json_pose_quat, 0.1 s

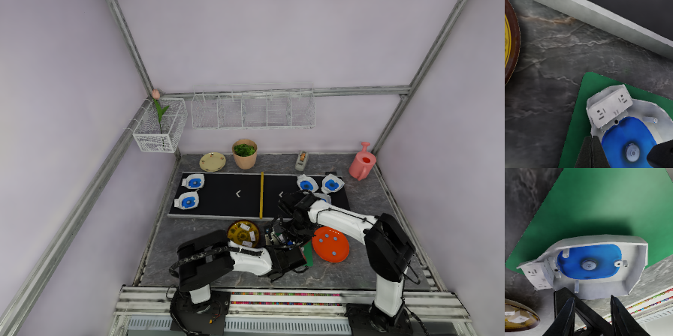R 212 -12 58, -21 17 -96, -73 -68 4, 31. L 207 36 28, 64 -7 -77, 24 -93 28, 2. Camera -100 89 894, 64 8 -76, 9 -100 -3
{"right": {"position": [0.212, -0.012, 0.058], "rotation": [0.037, -0.906, 0.400, 0.134], "gripper": 0.031}, "left": {"position": [0.207, 0.036, 0.028], "rotation": [0.095, 0.925, 0.165, 0.329], "gripper": 0.002}}

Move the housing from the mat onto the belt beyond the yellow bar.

{"right": {"position": [0.235, -0.032, 0.095], "rotation": [0.049, -0.931, 0.349, 0.093], "gripper": 0.032}, "left": {"gripper": 0.000}}
